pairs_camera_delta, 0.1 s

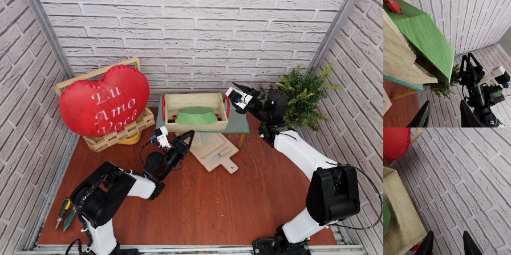R 154 -145 817, -61 -64 47, 52 -77 -36, 36. L -3 29 823, 61 -72 33, 8 -36 -93, 37. Camera 883, 4 -63 -77

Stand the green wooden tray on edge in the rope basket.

R: rotation rx=+0.1 ry=+0.0 rz=+0.0 grip=-1 | L: position x=+10 y=-18 z=+6 rotation rx=-0.1 ry=+1.5 rz=-1.8 grip=+1
